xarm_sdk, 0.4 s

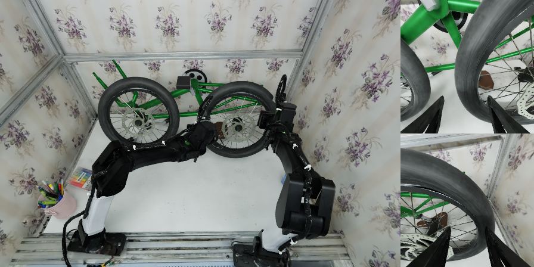R 484 -339 270, 92 -1 -39, -4 -100 -7, 60. L 456 -56 207, 94 0 -34, -1 -100 -3, 73. Camera -156 -99 840, 67 5 -74, 8 -100 0
right.set_servo_cartesian([483.8, -339.1, 269.6, -169.0, -66.9, -12.6])
right.set_gripper_position(541)
left.set_servo_cartesian([456.1, -55.9, 207.0, -175.6, -70.4, -4.4])
left.set_gripper_position(660)

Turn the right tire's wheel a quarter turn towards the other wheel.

right.set_servo_cartesian([483.6, -359.4, 270.8, -213.9, -65.6, 36.8])
right.set_gripper_position(624)
left.set_servo_cartesian([456.1, -55.3, 206.9, -175.3, -70.4, -4.6])
left.set_gripper_position(667)
